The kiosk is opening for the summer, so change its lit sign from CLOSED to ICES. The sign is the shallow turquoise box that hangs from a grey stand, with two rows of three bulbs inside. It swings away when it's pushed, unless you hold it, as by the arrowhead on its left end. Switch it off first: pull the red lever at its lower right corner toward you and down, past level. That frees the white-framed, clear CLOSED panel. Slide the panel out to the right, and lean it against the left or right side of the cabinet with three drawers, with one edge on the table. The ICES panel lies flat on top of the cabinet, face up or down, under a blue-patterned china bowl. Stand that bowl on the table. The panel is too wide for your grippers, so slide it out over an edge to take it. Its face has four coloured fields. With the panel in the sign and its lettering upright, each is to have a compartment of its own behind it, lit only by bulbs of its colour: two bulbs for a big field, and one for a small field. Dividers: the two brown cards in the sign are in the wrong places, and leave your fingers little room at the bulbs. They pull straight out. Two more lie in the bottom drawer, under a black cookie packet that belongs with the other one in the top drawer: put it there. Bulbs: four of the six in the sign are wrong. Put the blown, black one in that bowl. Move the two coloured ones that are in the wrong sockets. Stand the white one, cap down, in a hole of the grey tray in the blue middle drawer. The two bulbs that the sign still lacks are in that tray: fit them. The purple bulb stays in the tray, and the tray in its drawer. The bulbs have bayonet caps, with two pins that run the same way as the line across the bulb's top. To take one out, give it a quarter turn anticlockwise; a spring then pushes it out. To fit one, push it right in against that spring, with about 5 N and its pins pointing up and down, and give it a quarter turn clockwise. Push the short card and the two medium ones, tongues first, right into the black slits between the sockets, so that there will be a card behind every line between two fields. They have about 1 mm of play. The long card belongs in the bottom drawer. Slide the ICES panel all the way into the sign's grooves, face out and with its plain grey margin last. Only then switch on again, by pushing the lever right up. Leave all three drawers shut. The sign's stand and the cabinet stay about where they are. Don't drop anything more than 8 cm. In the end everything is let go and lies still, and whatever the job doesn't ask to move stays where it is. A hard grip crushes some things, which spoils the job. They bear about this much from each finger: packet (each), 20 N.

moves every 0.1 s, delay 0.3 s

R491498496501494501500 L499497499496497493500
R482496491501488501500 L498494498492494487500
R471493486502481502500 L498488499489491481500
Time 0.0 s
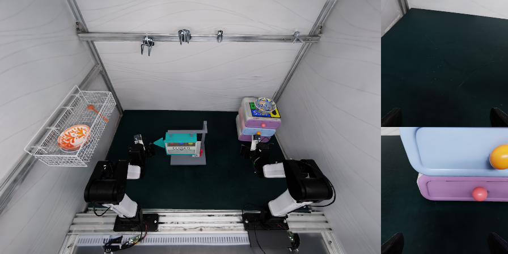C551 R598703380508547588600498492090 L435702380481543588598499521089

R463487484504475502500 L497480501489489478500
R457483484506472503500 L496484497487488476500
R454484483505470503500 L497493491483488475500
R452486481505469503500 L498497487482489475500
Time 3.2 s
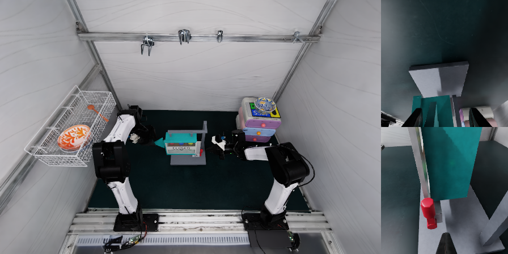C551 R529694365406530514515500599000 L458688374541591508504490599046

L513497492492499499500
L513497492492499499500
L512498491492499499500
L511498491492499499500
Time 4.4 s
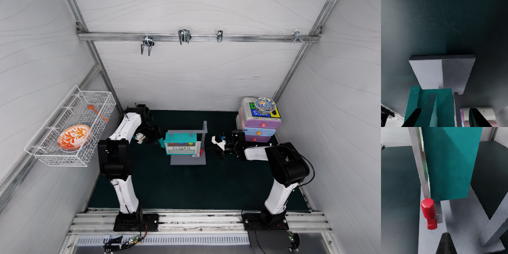C551 R529694365406530514515500599000 L465688374541591502502497600046

L502499495
L501499498
hold
hold
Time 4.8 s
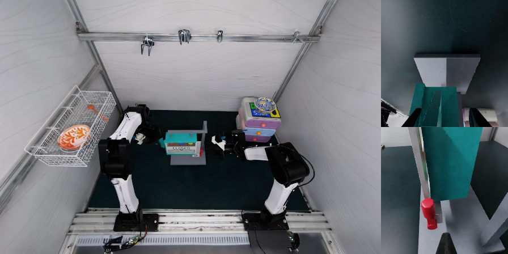C551 R529694365406530514515500599000 L465687372542591498501501600046

hold
hold
hold
R498499502 L500501500501500500491
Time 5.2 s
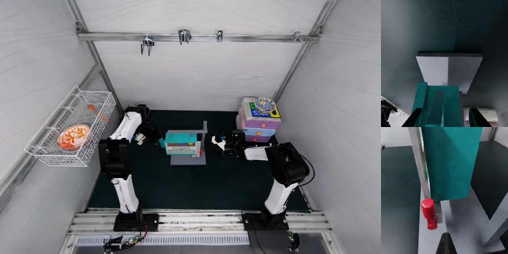C551 R529694365406530514515500599000 L465687371542591498501502600046

R495499503 L500500498501500500491
R493499504 L500500497501500500487
R493499505 L500501496501500500492
R494500505 L500501496501500500466
R494499505 L500499497501500500470
R493500505 L500497500502500500488
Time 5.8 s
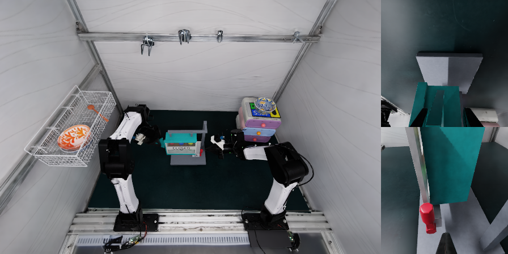C551 R527693366406530513514499599000 L465688371542591497501503600030

R492500504 L500497504504499500490
R491500504 L500497505504499500490
R491500503 L500497503503499500490
R491500503 L500497503
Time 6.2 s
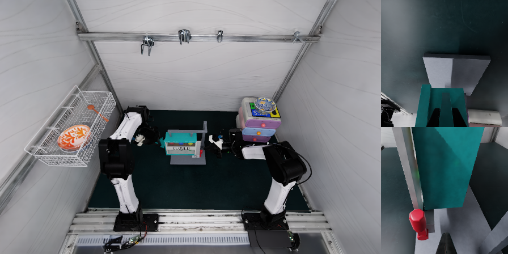C551 R525693367406530513514499599000 L465688369542591495502505600010

R492500503 L500498502
R492500503 L500498502
R491500503 L500498502
R494498498 L500498501
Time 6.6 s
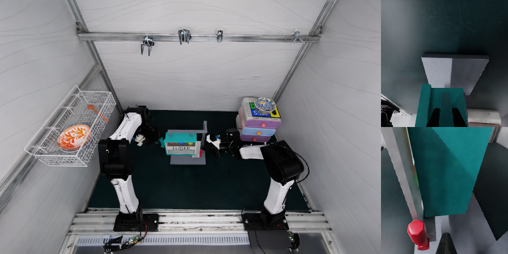C551 R522693367406530513514499599000 L465688370542591496502503600010

R497497493 L500498501
R500496488 L500498501
R502495484 L500498501
R503494482 L500498501
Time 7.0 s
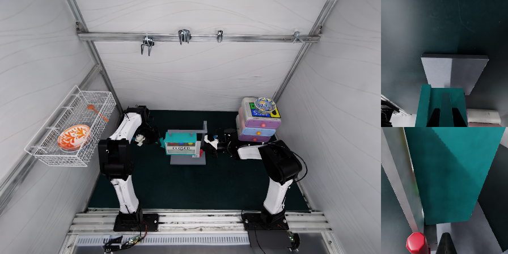C551 R519693367406530513514500599000 L465688370542591496502503600010

R502491483503501501500 L500498501
R501493481 L500498501
R500495479 L500498501
R500495481 L500498501
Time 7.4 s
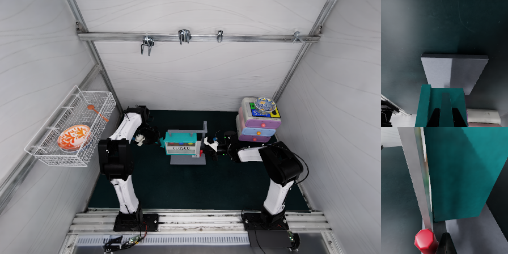C551 R520695363406532514515501599000 L465688370542591496502503600010

R500496481 L500498501
R499492482498498502500 L500498501
R499487484497497502500 L500498501
R499482485497497501500 L500498501
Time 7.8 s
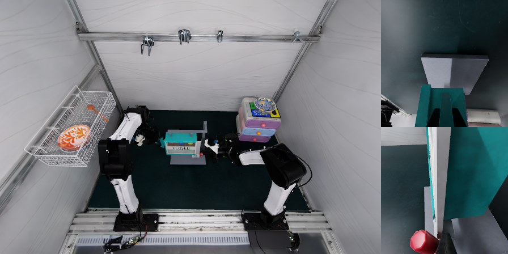C551 R520695361407531518517497598000 L465688370542591496502503600010

R499480487497497501500 L500498501
R497483488498497501500 L500498501
R493487489498497502500 L500498501
R491490490498497502500 L500498501
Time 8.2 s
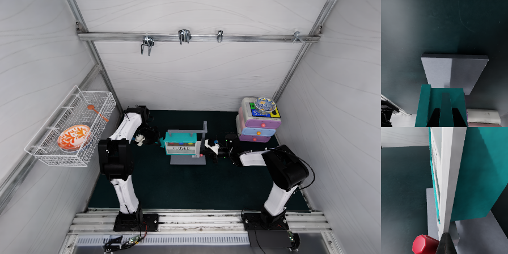C551 R520693360407531518518497598000 L465688370542591496502503600010

R489491490499497502500 L500498501
R489495488499497501500 L500498501
R489500485500497501500 L500498501
R489505482500496502500
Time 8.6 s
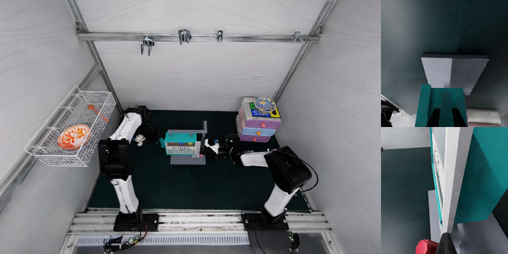C551 R520691359407531517518499598000 L465688370542591496502503600010

R488509479500496502500
R489516477500495502500
R489523475498494501500
R490527474496493500500
